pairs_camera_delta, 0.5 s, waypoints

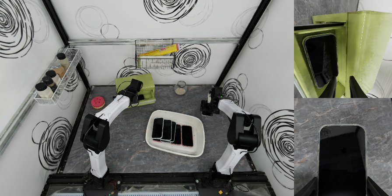R 430 80 981, 10 24 96, 98 16 -14, 76. L -105 -21 934, -14 -9 99, -15 -98 -12, 20. Camera 887, 0 -64 -77

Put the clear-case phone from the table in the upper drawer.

R: position x=-49 y=-34 z=-55 rotation rx=+1.5 ry=-6.7 rz=-5.3 grip=-19 | L: position x=+6 y=+27 z=-66 rotation rx=+1.8 ry=+2.6 rz=+3.6 grip=-1
